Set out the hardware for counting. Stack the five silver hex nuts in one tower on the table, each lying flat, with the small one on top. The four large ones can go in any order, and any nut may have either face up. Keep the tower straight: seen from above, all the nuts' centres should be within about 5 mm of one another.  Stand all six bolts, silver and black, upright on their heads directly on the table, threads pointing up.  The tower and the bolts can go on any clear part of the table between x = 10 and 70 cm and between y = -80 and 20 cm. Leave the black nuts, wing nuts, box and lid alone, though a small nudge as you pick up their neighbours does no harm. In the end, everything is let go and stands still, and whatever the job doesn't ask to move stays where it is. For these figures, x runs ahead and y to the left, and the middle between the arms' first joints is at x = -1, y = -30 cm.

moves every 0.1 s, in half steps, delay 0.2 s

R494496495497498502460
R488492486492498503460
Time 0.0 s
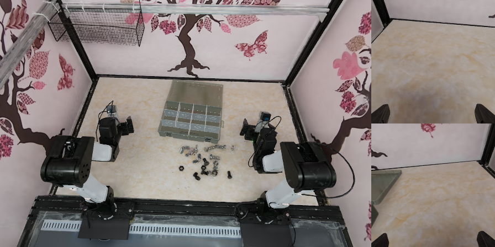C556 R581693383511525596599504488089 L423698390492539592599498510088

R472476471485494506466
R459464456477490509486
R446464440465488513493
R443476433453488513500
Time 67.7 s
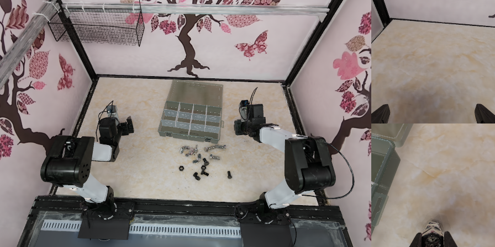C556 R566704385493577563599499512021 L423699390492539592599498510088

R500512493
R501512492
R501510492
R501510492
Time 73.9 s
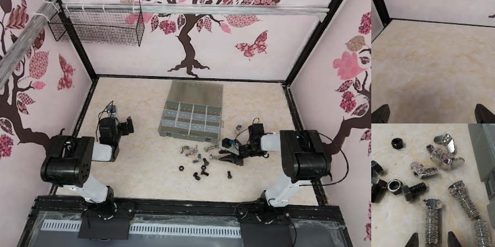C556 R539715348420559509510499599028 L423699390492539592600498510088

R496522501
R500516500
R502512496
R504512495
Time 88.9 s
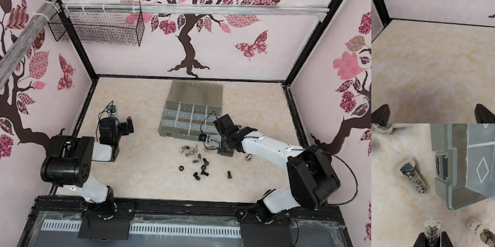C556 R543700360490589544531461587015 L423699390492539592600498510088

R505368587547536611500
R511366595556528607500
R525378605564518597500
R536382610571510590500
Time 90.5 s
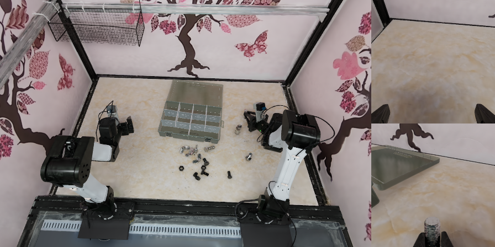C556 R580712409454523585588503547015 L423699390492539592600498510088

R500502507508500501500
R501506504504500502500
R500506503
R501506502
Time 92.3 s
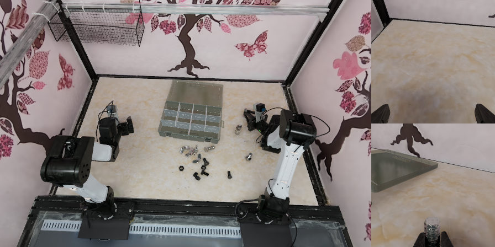C556 R580713410453519586588501548023 L423699390492539592600498510088

R500452500
R500418500500500500500
R502390499498500501500
R494370492498502504500
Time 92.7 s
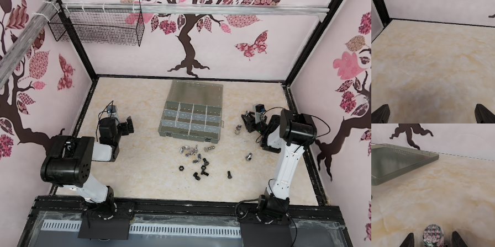C556 R580715409453525585588506547037 L423699390492539592600498510088

R483374480494506509500
R458412447474512526500
R434442420456516538500
R415476393429528555500
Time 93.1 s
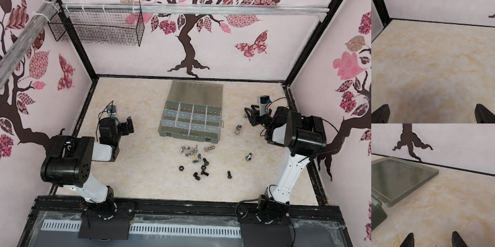C556 R579698407455527585589512544037 L423699390492539592600498510088

R414496385411540565500
R420514380398558567500
R428530377388570567500
R435536377388578557500
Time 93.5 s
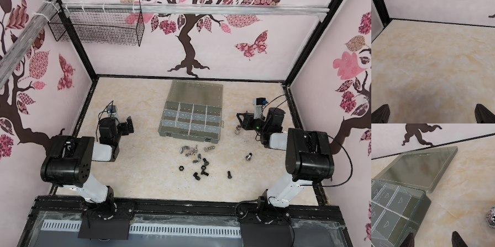C556 R563695389454546576584550520037 L423699390492539592600498510088

R442534379391584547500
R450528394403592532500
R455516412413596519500
R457512432431598507500
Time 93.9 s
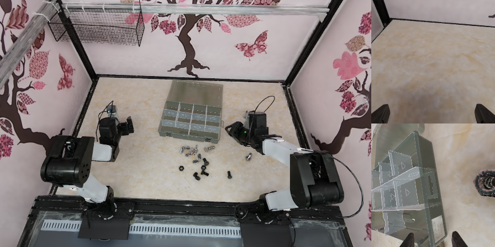C556 R548702370462575553566563459037 L423699390492539592600498510088

R458516444444600498500
R460528460461584490500
R462530473478568489500
R475516493491544491500
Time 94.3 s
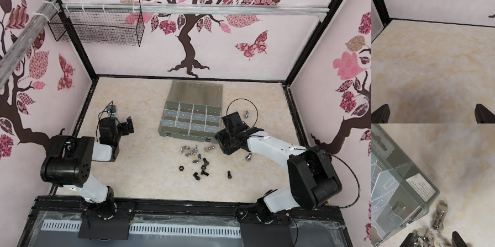C556 R537707359480592535542540418037 L423699390492539592600498510088

R480504507502524496500
R490488517508512501500
R493482517511506502500
R491478519511502502500
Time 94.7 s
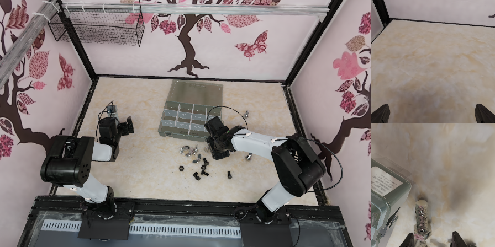C556 R534713355490595529530531410037 L423699390492539592600498510088

R491478519513502501500
R491478519513500501500
R491478519511500502500
R492480516511500502500
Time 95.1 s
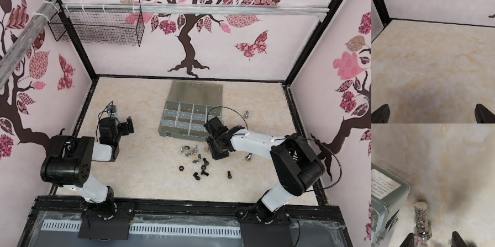C556 R533712356491595530529531409037 L423699390492539592600498510088

R495482513510500503500
R496486508507500503500
R498488504
R498492501
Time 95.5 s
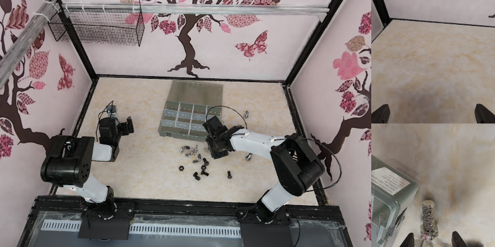C556 R533711357490594533528535411037 L423699390492539592600498510088

R500496500
hold
hold
hold
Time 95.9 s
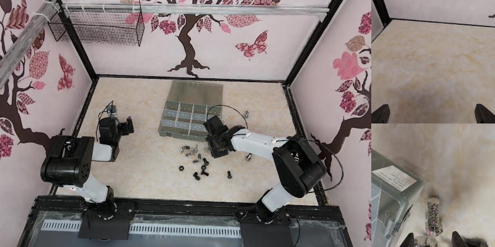C556 R532710358490593535528536411037 L423699390492539592600498510088

R500506500499498498495
R500510500499496498495
R498520504497496500490
R497530507497496500490
R499540508497496500493
R499548506496496498500
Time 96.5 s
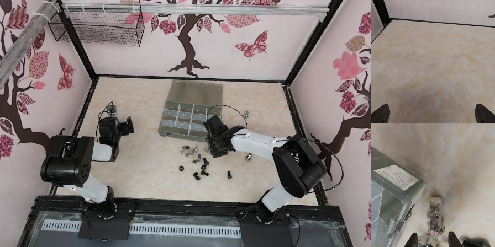C556 R532710359489593536528538412025 L423699390492539592600498510088

R501546502495496496500
R503544500493496497500
R504540499493496497500
R506538498493498497500
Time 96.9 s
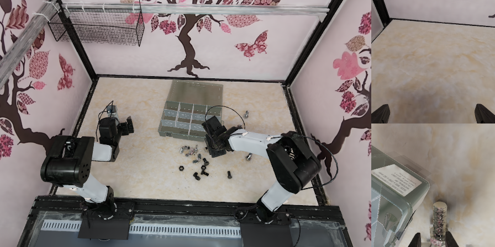C556 R530713361488592537529539412023 L423699390492539592600498510088

R507536495493498497500
R507534493493498497500
R509532491493498497500
R510530490492498496500
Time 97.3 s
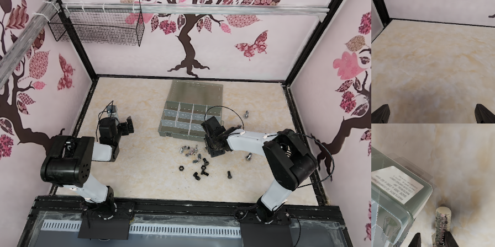C556 R530715362488592537529539413023 L423699390492539592600498510088

R509530489492498496500
R511530488490498497500
R511530488490498497500
R511528488489498495500
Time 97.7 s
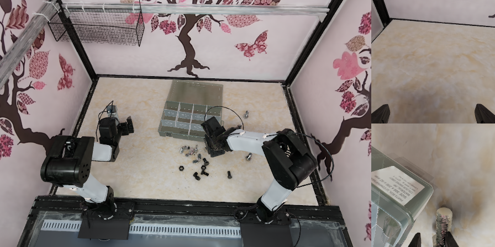C556 R530715362487592538529540413023 L423699390492539592600498510088

R511528485489498495500
R505510489494498499500
R498494497
R498494497
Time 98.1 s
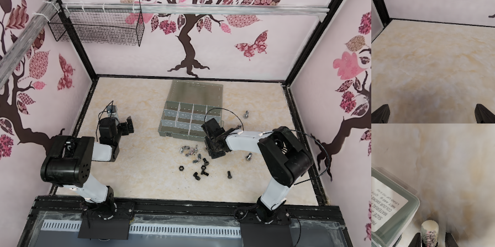C556 R531719361489593534530536412023 L423699390492539592600498510088

R498496497
R498494497
R498494497
R499496498
R498494501
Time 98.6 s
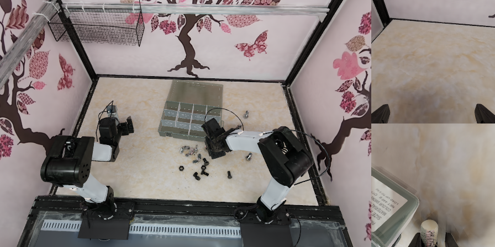C556 R531719361489593534530535411023 L423699390492539592600498510088

R500494503
R500494503
R501496504
R499496506
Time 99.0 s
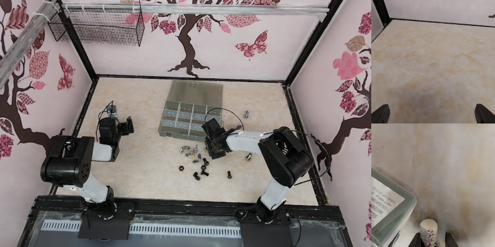C556 R531719360488594533530535411023 L423699390492539592600498510088

R499498506
R499498506502500499495
R499498506502500499495
R501498504502500499490
R501498504502500499491
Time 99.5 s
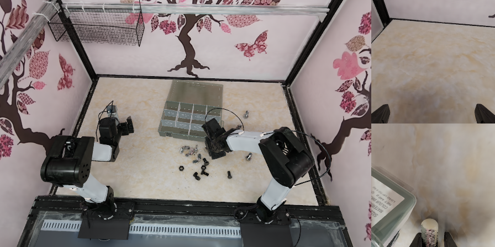C556 R531719360488594533530535411019 L423699390492539592600498510088

R500498503502500499492
R500498503502500499495
R501498504502500499495
R503488500502500499505
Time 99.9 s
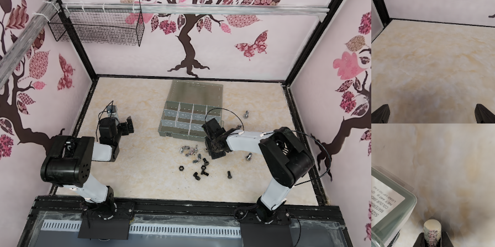C556 R531719360488594533530535411016 L423699390492539592600498510088

R503478498
R510456483498500497500
R514436475494500495500
R522414482
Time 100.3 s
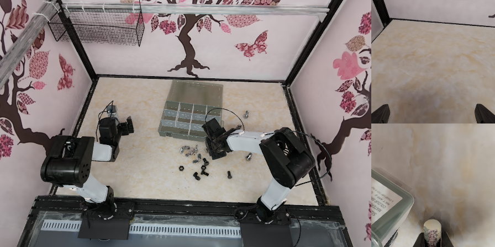C556 R532718359490594532530533411016 L423699390492539592600498510088

R528406488498498497500
R546404517504498502500
R560406541510496508500
R573412576525484512500
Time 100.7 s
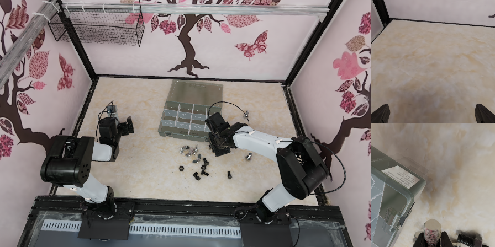C556 R536703358490594533530535411016 L423699390492539592600498510088

R570416595539470514500
R574428609561446506500
R575434621582430498500
R583446618599418477500
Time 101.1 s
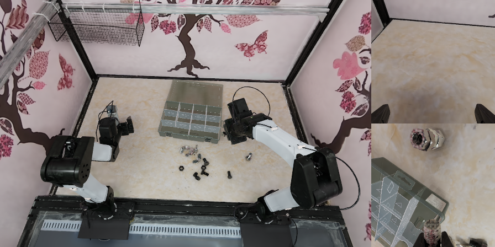C556 R553691371485588545531547418016 L423699390492539592600498510088

R587450613609414460500
R582448609616414443500
R578444607623416428500
R564464592618420414500
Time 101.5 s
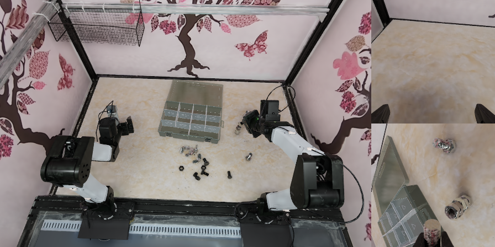C556 R573690384479568570559566453016 L423699390492539592600498510088

R553476575617424405500
R542488563612428402500
R540496553609434398500
R533508543595444409500
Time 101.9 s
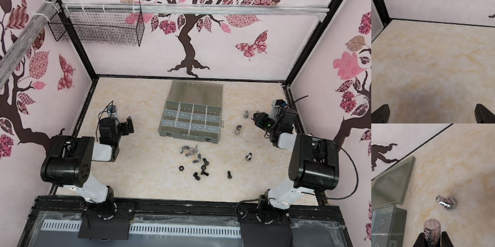C556 R588698395475544586588547501016 L423699390492539592600498510088

R526518533581454421500
R513516525558466444500
R505512521543474464500
R495502513529482479500
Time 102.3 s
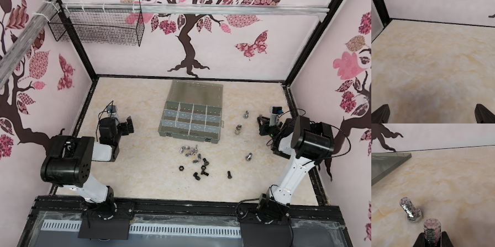C556 R596711399470530591596511527016 L423699390492539592600498510088

R490504507520486491500
R488500501515488497500
R487502499509490499500
R488502496507490500500
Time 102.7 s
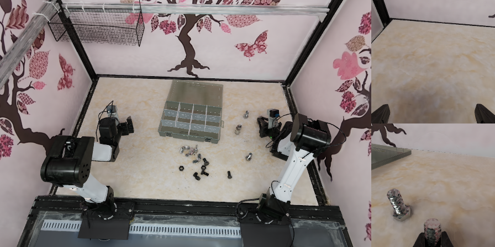C556 R596713401469525592595501532016 L423699390492539592600498510088

R488502496506492501500
R488502496506492501500
R488502496506492501500
R488502496506492501500
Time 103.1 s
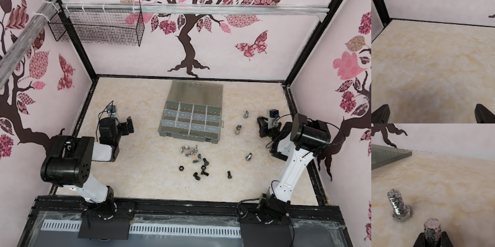C556 R596713401469525592595501532016 L423699390492539592600498510088

R490502497504492502500
R490502497501494502500
R493502497
R496502498
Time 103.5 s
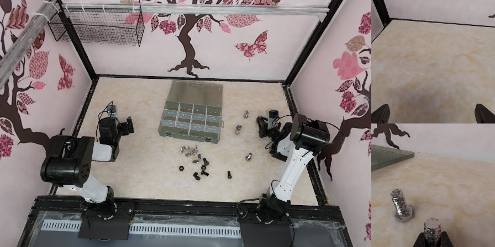C556 R595713401466522591594500535016 L423699390492539592600498510088

hold
hold
hold
hold
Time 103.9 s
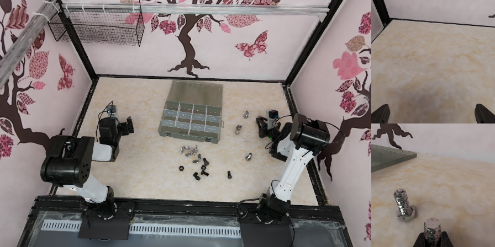C556 R595713401465522591593500536016 L423699390492539592600498510088

R500500500500500500523
R500496500498500501523
R500482497497500502514
R500466497495502503500
R499442496491502504500
